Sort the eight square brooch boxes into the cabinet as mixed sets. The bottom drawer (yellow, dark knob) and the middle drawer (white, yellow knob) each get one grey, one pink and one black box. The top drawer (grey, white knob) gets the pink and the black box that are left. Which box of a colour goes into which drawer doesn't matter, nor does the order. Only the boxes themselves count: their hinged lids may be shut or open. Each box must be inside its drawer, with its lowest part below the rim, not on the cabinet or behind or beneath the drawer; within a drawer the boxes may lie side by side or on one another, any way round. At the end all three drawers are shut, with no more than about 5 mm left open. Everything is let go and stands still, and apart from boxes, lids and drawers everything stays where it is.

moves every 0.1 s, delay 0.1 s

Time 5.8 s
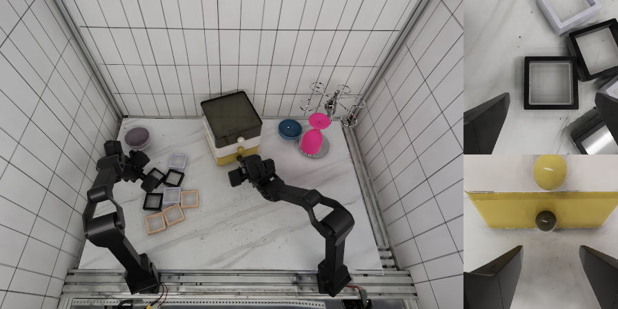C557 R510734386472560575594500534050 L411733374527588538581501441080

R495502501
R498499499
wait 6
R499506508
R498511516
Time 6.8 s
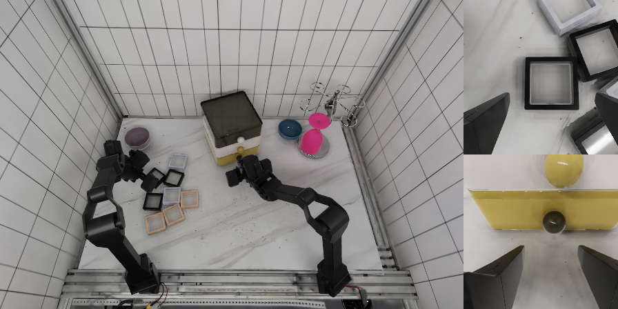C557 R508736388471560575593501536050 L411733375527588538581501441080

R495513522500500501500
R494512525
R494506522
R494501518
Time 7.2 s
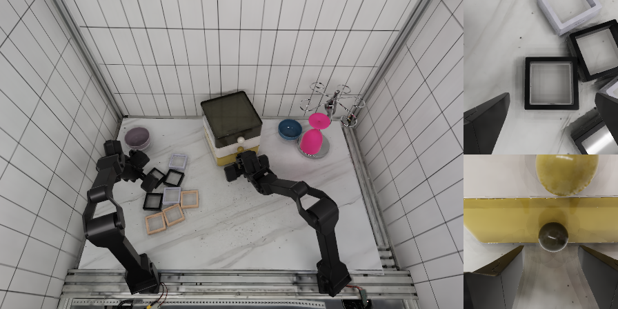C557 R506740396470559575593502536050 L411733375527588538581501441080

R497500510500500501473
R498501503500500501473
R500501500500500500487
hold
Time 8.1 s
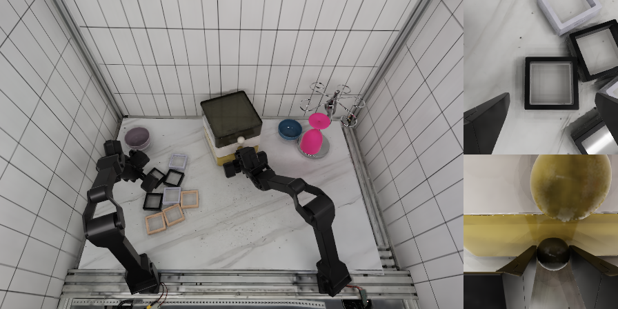C557 R505741400470559575593502536027 L411733375527588538581501441080

hold
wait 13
R504501490 L501509501
R508502480 L504517503501501500500
R512503470 L503522503
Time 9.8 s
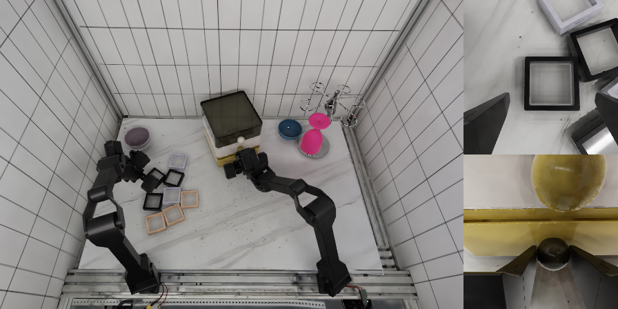C557 R506741397470559575593502536027 L412735375527588539581501441080

R514503466 L501524502
R516504463 L500521501
R515504463499500499500 L501518501
R516504463 L501510501500500500482
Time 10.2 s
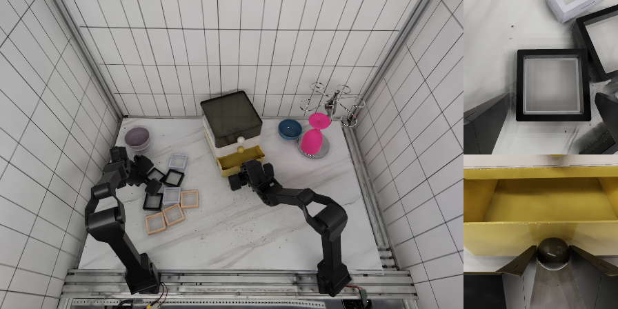C557 R511741384470558576593502536027 L412744375527588539580502440080

R516504463 L500504501500500500482
R516505462 L499500500500499501493
R516505463 L500500500500500500495
R514504469 L500500500500500500495
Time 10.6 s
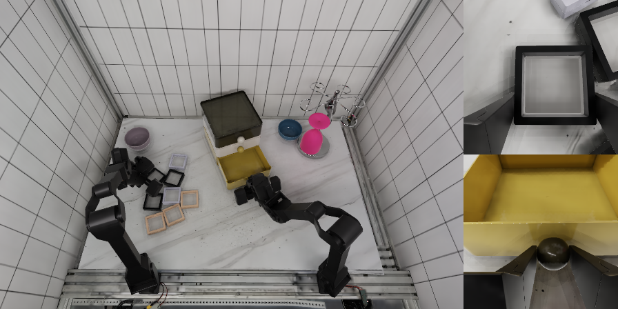C557 R517741369470558576593502536027 L412745375527588539581502441067

R512503475499501500500 L500500500500500500495
R506502487499500500523 L500500500500500500505
R502501496499500500523
R501499501500500500514
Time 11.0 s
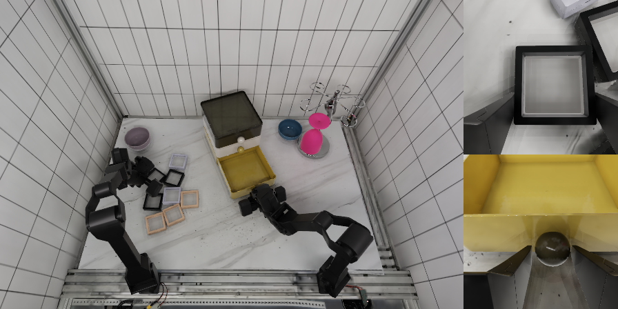C557 R520743360470560574593501536045 L412746375527588539581502441067

R500497502
R499498501
R500498501
R500498501
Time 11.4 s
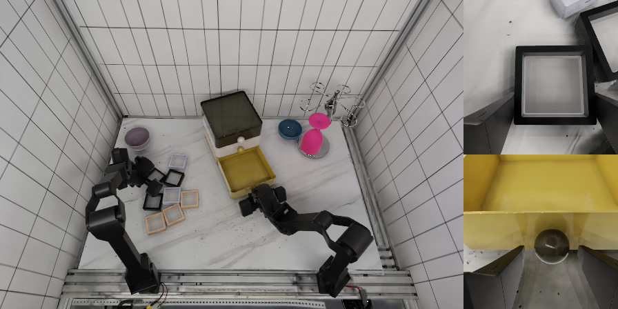C557 R521743360470560574593502536050 L412746375527588539581502441067

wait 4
R503499491 L500487500
R508498482 L500476499
R522497475 L505469500500498500500
R535496474 L512470500500497500500
R543496475 L534476501501492499500
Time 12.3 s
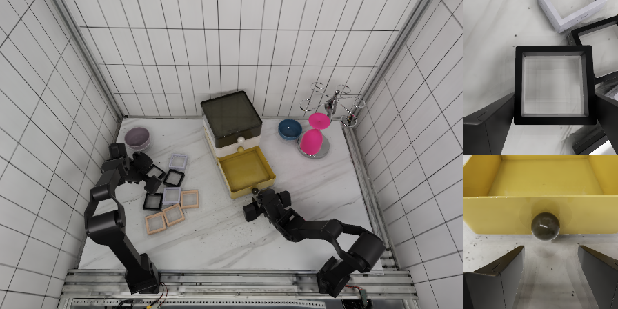C557 R526741353470559575593502536050 L414737375526588539581502441067

R545495477 L552482502501487499500
R535497482 L564489503500485498500
R525498487 L565491503500484498500
R511499494 L565493502500484499500
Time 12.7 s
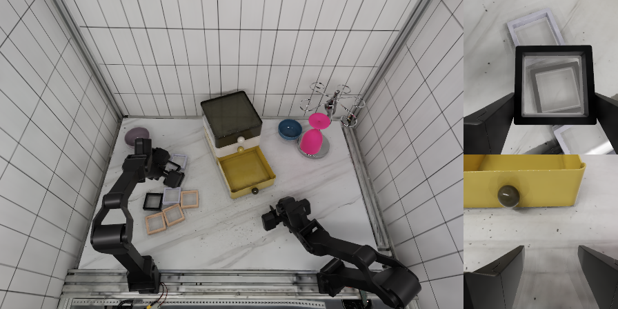C557 R541739345470559575593502536050 L434730376519588543590502456067

R504500498 L564493502500484499500
L565492503500484498500
L565493503501484498500
L565494502501484499500
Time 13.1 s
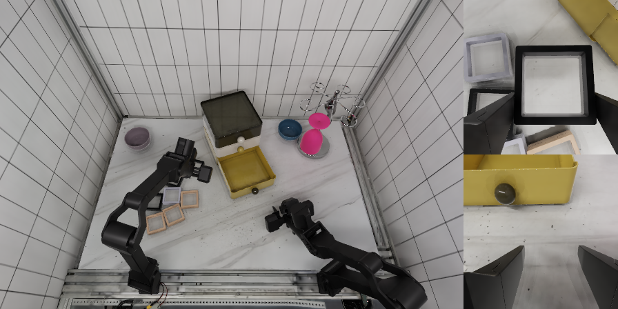C557 R543738344470559575593503536050 L460727377510588547597502477067

L565495502500484499500
L565496503500484498500
L564497503500484498500
L562496503500485498500
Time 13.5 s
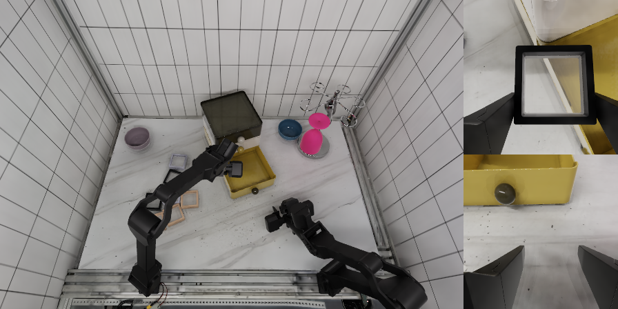C557 R543738344470559575593502536050 L487725378499587549600502498067

L561496502500485498500
L546497501500489499500
L531499501500492500500
L515500502500496500500
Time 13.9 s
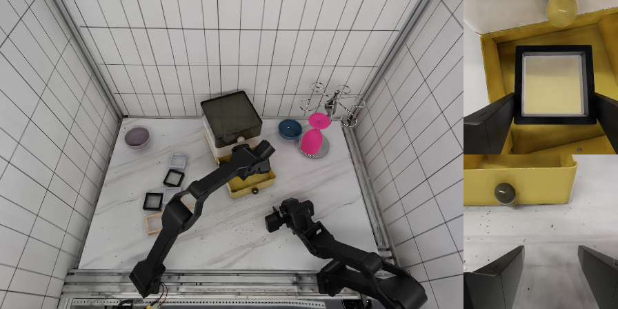C557 R543738344470559575593502536050 L508725378491587549599501516067

L505500500
hold
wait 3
L500513500
L502525500
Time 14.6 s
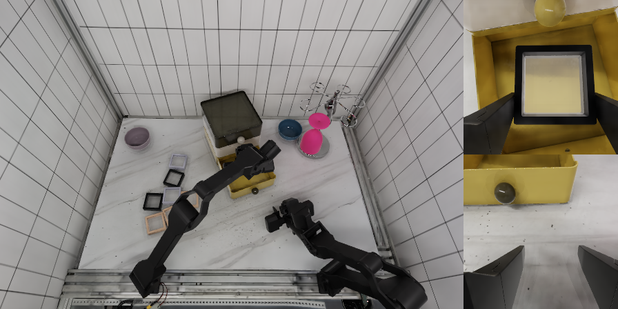C557 R543738344470559575593502536050 L510725378490587548598501519067

L500536503499500500500
L499538505
L497527514
L496516521
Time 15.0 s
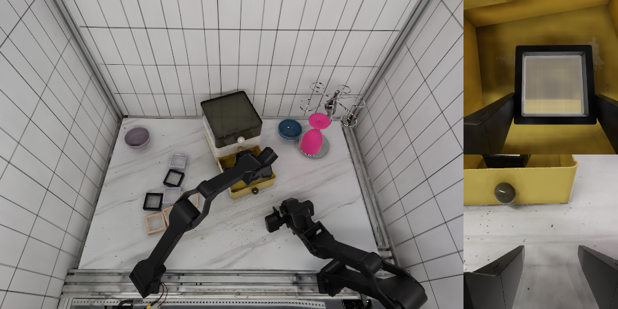C557 R543738344470559575593502536050 L510738380490587548598501518067

L495507524
L495504522
L497503513500500501514
L499501504500501501513
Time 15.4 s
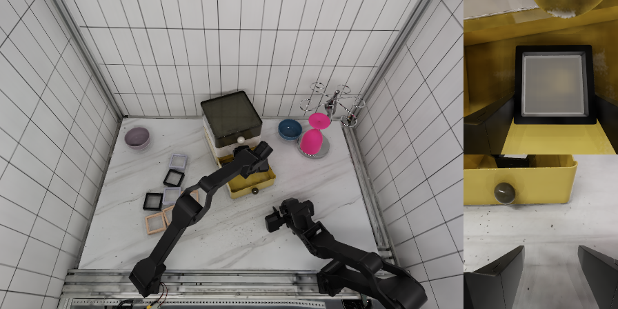C557 R543738344470559575593502536050 L508742388490587548598501519069

L501500500500501500509
hold
hold
hold
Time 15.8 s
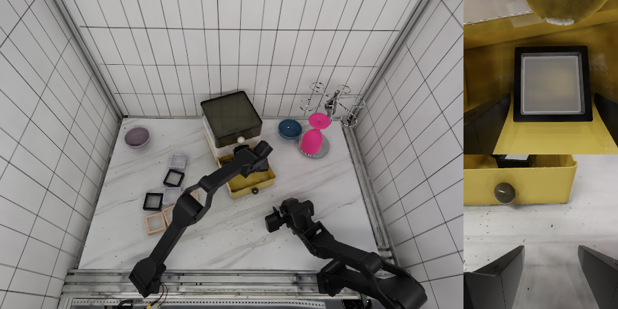C557 R543738344470559575593502536050 L508742389490587548598502518079

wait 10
L503498489
L505497478
L506488473
L505479474
L494469481499500500500
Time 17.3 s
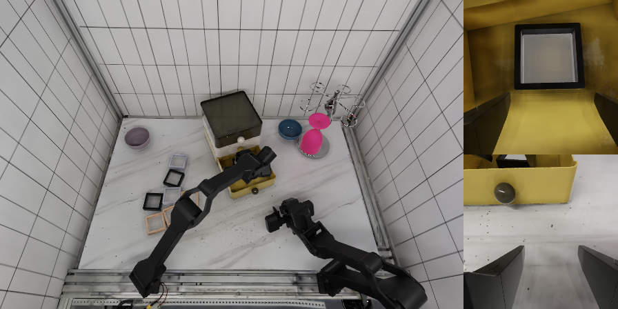C557 R543738344470559575593502536050 L510738381490587548599502517079

L484467485499501500500
L464476486498503500500
L450486482497506501500
L441497492496507501500
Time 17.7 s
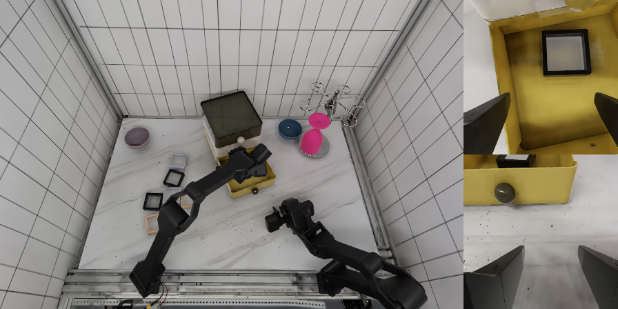C557 R543738344470559575593502536050 L501727374492588546599502515079

L440501504497507501500
L441505516497507501500
L442507522497507501500
L445507527497507500500
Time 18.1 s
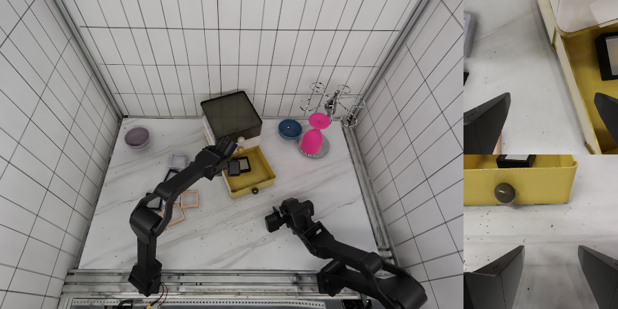C557 R543738344470559575593502536050 L477727377496590542600503505079

L446507529497506500500
L447508529497506501500
L447508529498507501500
L449507528498506501500
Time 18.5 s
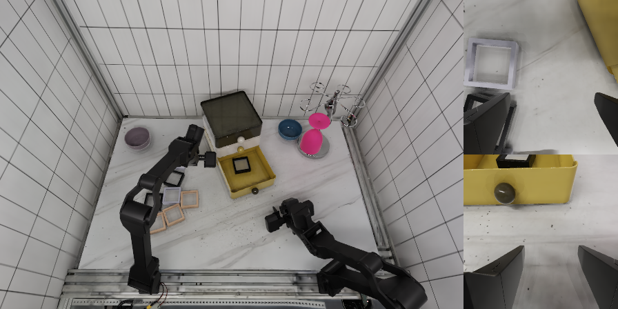C557 R543738344470559575593502536050 L455730389499592538600502497079

L451506528497506501500
L464504521498505500500
L474504514498503500500
L488503506
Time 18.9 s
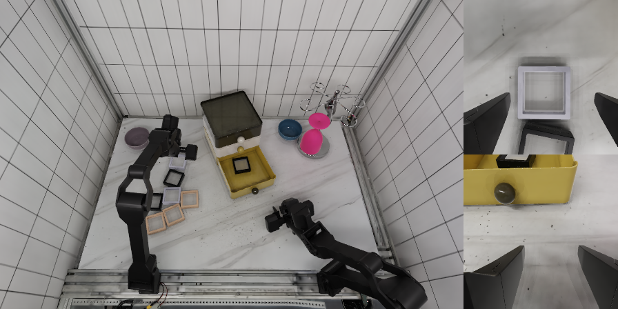C557 R543738344470559575593502536050 L438732399502594535599502489079

L497501502
hold
hold
hold
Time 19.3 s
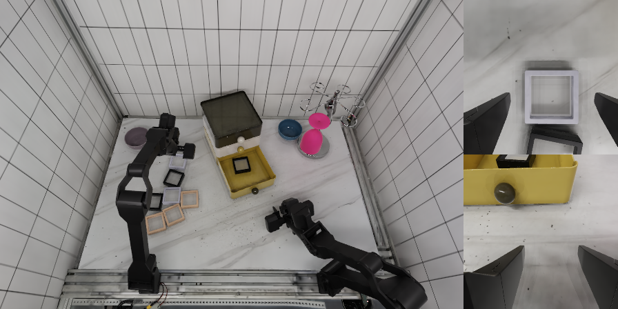C557 R543738344470559575593502536050 L437733400502594535599502489079

hold
L501509500
L501517499
L501525498
L501526500
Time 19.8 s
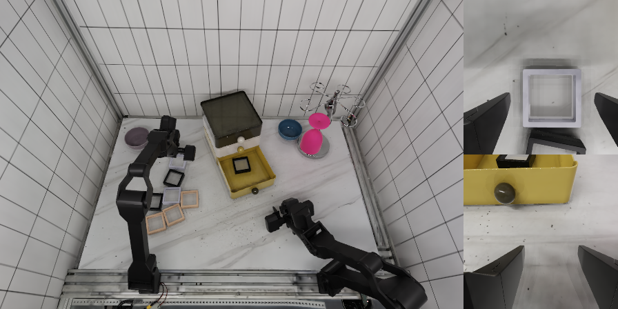C557 R543738344470559575593502536050 L437737399502594535599502489079

L501523500
L500520500
L500511500500501500483
L500504500500501500483
